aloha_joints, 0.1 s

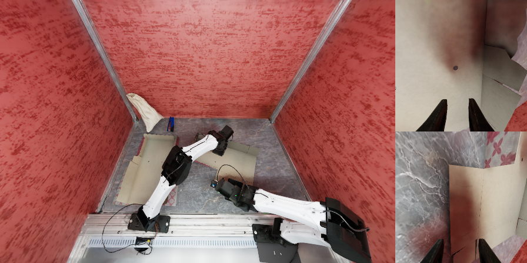R joints 64 82 42 -34 30 -17, 197 -102 55, 56 -1 -83, 80 -22 55, 40. L joints -42 135 118 -49 -2 -107, 419 -61 60, 31 -24 -92, 85 -36 38, 25. Camera -43 67 800, 63 4 -77, 8 -100 1
[-0.731, 2.360, 2.055, -0.852, -0.034, -1.867, 0.28, 1.114, 1.428, 0.732, -0.596, 0.526, -0.304, 0.46]

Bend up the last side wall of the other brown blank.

[-0.776, 2.454, 2.111, -0.819, -0.004, -1.851, 0.28, 1.121, 1.473, 0.692, -0.532, 0.542, -0.264, 0.46]
